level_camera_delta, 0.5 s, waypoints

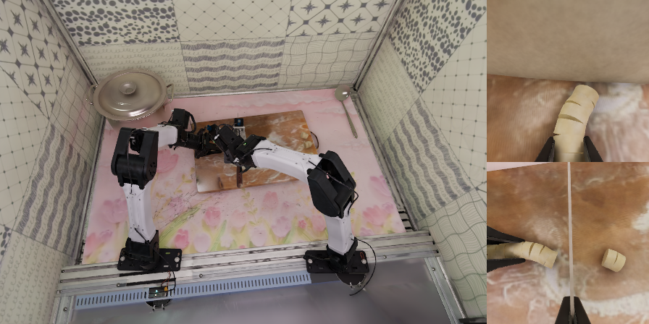R 1 838 540, -2 80 61, 100 1 3, 3. L -77 904 596, 84 53 10, 10 3 -99, 23. Camera 944, 2 86 51, 100 -2 0

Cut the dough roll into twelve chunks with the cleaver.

R507498507505503497497 L501504495497500501499
